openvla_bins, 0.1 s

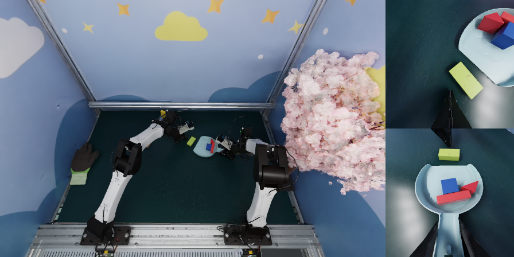R 163 133 991, -64 20 74, 43 -70 57, 32. L -47 60 1058, 56 33 76, 35 74 -58, 0. Camera 894, 1 -61 -79

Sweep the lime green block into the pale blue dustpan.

128 129 129 128 128 128 0 131 130 128 128 128 128 0
